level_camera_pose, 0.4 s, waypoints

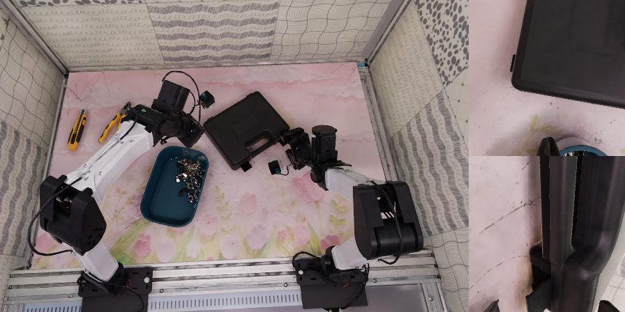R 168 872 406, -44 63 64, -35 -78 52, 72. L -107 780 403, 36 87 35, 69 1 -73, 0. Camera 924, 0 92 38, 100 0 0
R542718351456563564465422552072 L473695351536587535569501427000

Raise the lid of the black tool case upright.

R542718351456563565465422552073 L467696352536587534569500427017
